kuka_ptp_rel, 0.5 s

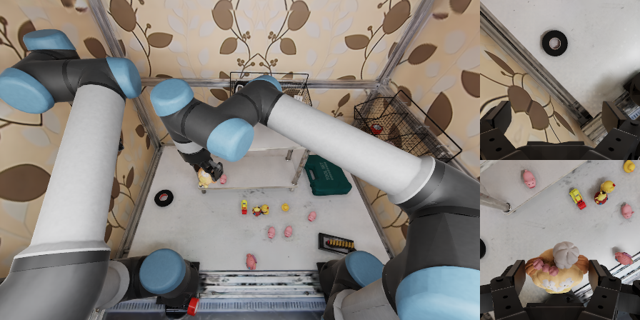R joints -125 -85 78 -84 -99 87, 228 181 401, 14 -8 -99, -53 -85 -1, 59. L joints -173 -108 93 -74 -90 50, 322 483 439, -1 0 -100, -68 -73 1, 85. Camera -132 81 880, 65 -1 -76, 0 -100 1

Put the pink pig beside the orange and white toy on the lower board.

R: PTP_REL {A1 0.10, A2 0.39, A3 -4.12, A4 2.37, A5 -4.23, A6 -2.84}
R: GRIP(19.2)
